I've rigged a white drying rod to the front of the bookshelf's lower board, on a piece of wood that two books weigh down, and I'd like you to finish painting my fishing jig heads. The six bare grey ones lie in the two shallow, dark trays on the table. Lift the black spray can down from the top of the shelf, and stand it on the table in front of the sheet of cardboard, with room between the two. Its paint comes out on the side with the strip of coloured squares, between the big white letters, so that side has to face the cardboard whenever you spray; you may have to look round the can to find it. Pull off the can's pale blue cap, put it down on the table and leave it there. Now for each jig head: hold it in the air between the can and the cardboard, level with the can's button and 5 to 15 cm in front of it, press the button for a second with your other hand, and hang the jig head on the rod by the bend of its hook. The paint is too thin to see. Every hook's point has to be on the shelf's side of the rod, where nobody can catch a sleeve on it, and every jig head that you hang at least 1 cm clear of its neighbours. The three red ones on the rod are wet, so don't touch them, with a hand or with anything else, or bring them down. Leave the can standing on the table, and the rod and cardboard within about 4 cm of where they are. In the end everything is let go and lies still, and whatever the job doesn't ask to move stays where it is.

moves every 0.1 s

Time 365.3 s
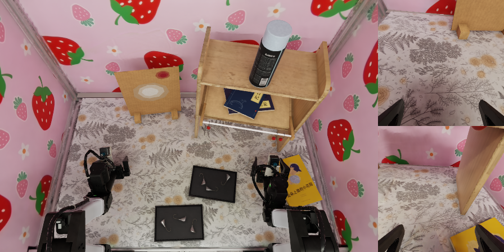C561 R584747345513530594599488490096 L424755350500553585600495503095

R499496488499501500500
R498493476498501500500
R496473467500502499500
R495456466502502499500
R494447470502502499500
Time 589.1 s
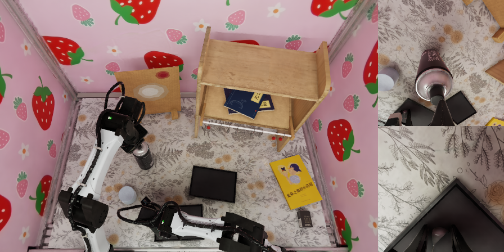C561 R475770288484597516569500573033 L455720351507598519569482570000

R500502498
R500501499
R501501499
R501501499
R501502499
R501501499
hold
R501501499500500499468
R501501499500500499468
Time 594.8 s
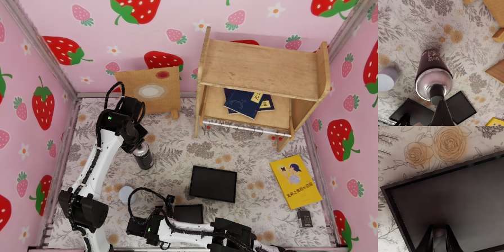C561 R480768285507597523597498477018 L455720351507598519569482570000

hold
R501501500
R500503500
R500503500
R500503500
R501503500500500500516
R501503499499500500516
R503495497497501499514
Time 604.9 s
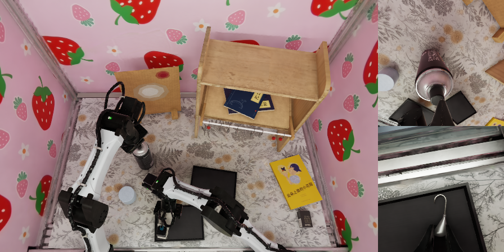C561 R481769282494582443401504517017 L455720351507598519569482570000

R494457520494523501490
R490451527493528504490
R490449533492530506490
R489449534492531507490
R489453532491530507490
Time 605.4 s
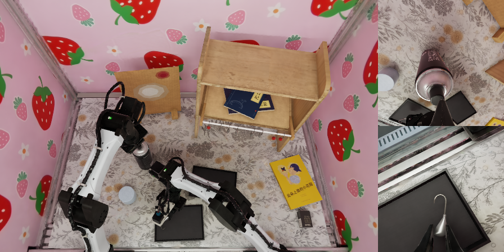C561 R481762291480579442412511545017 L455720351507598519569482570000

R489455531491530507490
R491455531490529507490
R493455533490529508490
R494453534490529509490
R495452535491529509490
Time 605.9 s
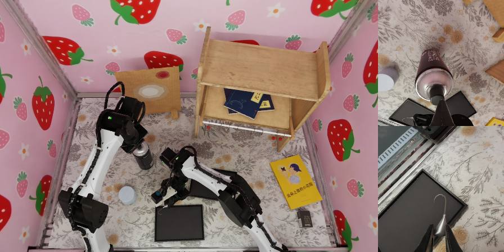C561 R481756301462574444433519571017 L455720351507598519569482570000

R495450537491529509490
R495449538492529509490
R497448538492529508490
R498447539492529508490
R498445540493529508490
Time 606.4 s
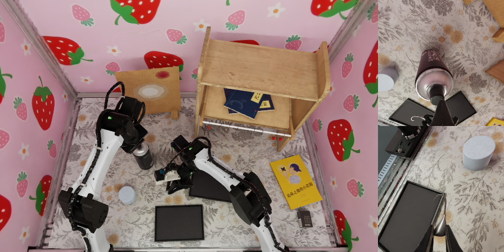C561 R482748314445570454462528588017 L455720351507598519569482570000

R499444540493530508490
R499443541494530508490
R499442541495530509490
R497442543496529509490
R496442544497529509490
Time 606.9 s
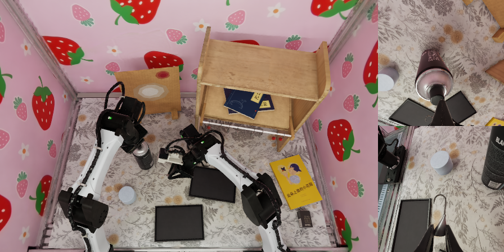C561 R483739326433567469496538592017 L455720351507598519569482570000

R494443547497529509490
R492441550499530509490
R489439555501530511490
R491444544504522511490
R490444545504522511490
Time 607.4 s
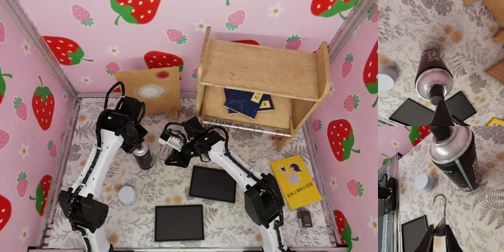C561 R480733338426565485525548584017 L455720351507598519569482570000

R487447549502523512490
R483447556501526514490
R478454559499527515490
R476467560496527514490
R483475548498520512490
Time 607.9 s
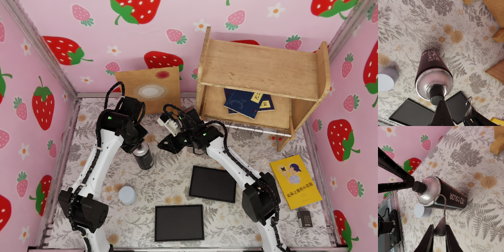C561 R473726353420560504545556570017 L455720351507598519569482570000

R481477546497519512490
R480473543498517513490
R479469541500515513490
R478471533502511512490
R478472525504508511490
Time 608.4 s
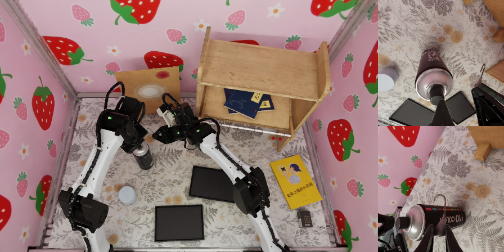C561 R467728363418556513554565553017 L455720351507598519569482570000

R478472522506505511490
R481472519507504510490
R485472519508503509490
R488471519509503509490
R489469518509503509490
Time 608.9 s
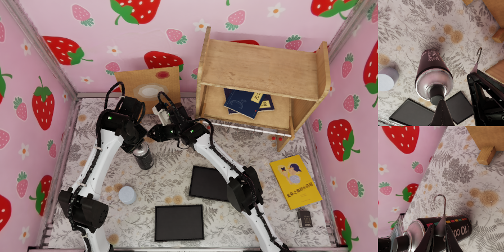C561 R462729366418555515554568549017 L455720351507598519569482570000

R488470518509502509490
R488470517509502509490
R489470516509501508490
R493471514509501507490
R495470513509501507490
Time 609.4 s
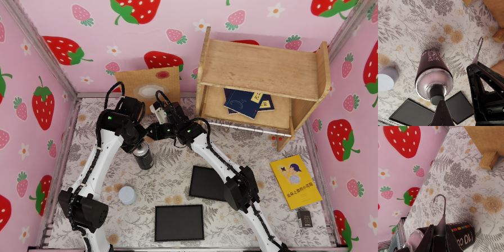C561 R458729368417553517553569548017 L455720351507598519569482570000

R498472511508501507490
R498472511508501507490
R498472510509500506490
R498472510509500506490
R498473510509500506490
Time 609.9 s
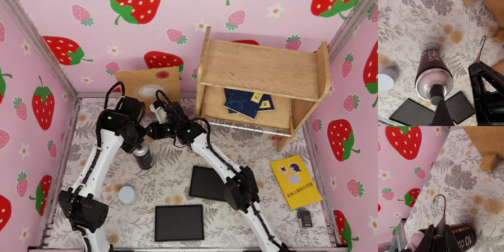C561 R458728369416551518553569549017 L455720351507598519569482570000

R499476509508500505490
R500482506506500504490
R502488504503500502490
R502493501
R502494500
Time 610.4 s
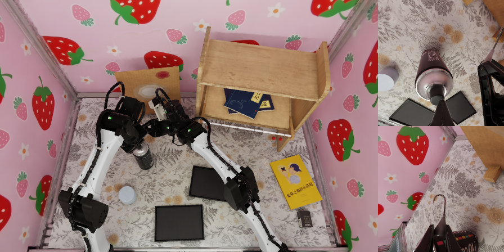C561 R457723370414547520550568553017 L455720351507598519569482570000

R502496499
R502497499
R502498499
R502498499
R502498499
R501498499
R501498499
R501497499
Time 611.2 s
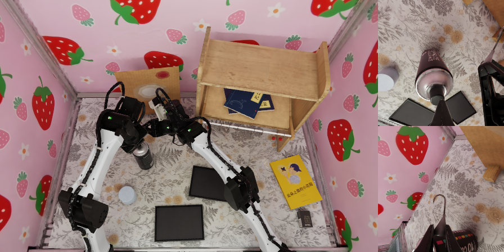C561 R457723370414547520550568553017 L455720351507598519569482570000

R500497499
R500496499
R500496499
R500496499
R500496499
R500496499 L500504500501499500500
R500497500 L500508500
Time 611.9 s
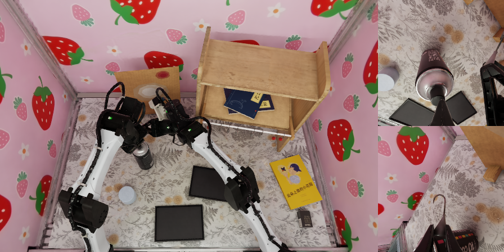C561 R457723370414547520550569553017 L455722351506598518569483570000

L499510499500499500500
L499505500500499500500
L499508499498499501500
L499511497497500501500
L498517494493499502500
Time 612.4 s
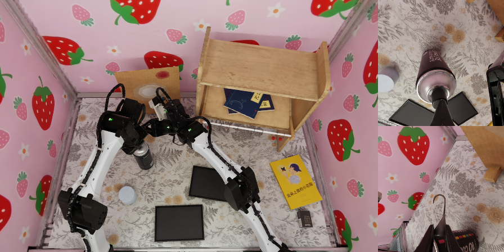C561 R457722370414547520550569553017 L454722351507598518569482570000

L496524490490499503500
L497524491490500503500
R500502500 L496528488488500504500
R500502500 L496532486486500504500
R500502500 L495536484484500505500
R500503500 L495536484484500505500
R500502500 L495537482483500505500
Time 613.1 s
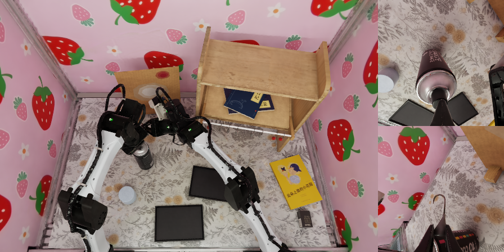C561 R457722370414547520550569553017 L454723351506598518569483570000

R500503500 L494539480482500505500
R500502500 L494541479481500506500
R500502500 L493544477479500506500
R500502500 L493545476478500506500
R500502500 L493545476478500506500
R500502500 L493545476478500506500
R500502500 L493545476478500506500
R500502500 L493545476478499506500
R500502500 L493545476478499506500
R500502500 L493545476478500506500
R500502500 L493545476478500506500
R500502500 L493545476478500506500
R500502500 L493545476478500506500
R500502500 L493545476478500506500
R500502500 L493545476478500506500
L493545476478500506500
L493545476478499506500
L493545476478499506500
L493545476478500506500
L493545476478500506500
L493545476478500506500
L493545476478500506500
L493545476478500506500
L493545476478500506500
L495532483484500505500
R500500501502500500490 L497518490490500503500
L497517491491499503500
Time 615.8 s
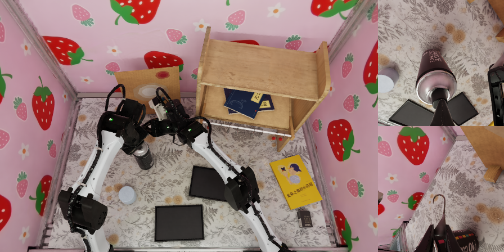C561 R457723370414547520550569553017 L454723351506598518569483570000

R508493504508501499490 L499503497496499501500
R517484507514503498490 L501491503502500500500
R516481507514503498490 L501492503
R522469509520505497490 L501492504
R525463510525507495490 L500495503
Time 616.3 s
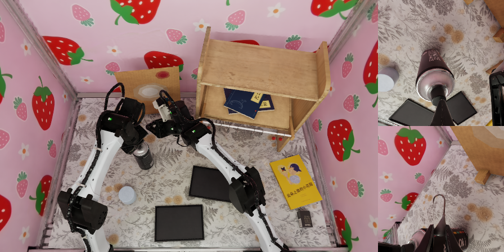C561 R463722370416548527554561558017 L454721351507598519569482570000

R532465506528508492490 L499497502
R533464507530509491490 L499498502
R535465507530510489490 L500498502
R536469507529511488490 L500498503
R538472505528512487490 L500499503
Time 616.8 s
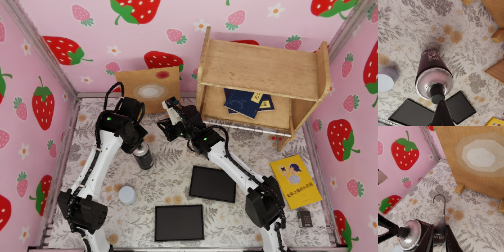C561 R476712369426546548565534568017 L455720351507598520569481570000

R539474504527512486490 L499501502
R540475503526513485490 L499503500
R541475502525513485490 L499503500
R543477499524514484490
R543478498523514483490
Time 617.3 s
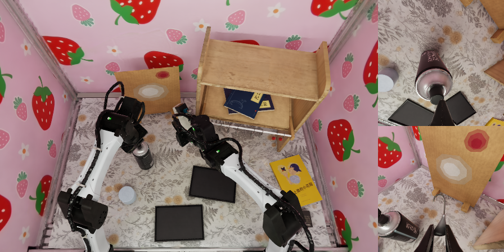C561 R491706366441543568577503564017 L454720351507598520569481570000

R544480496522515482490
R545481496521516482490
R546483495519517481490
R546484494517517480490
R544485493515518479490
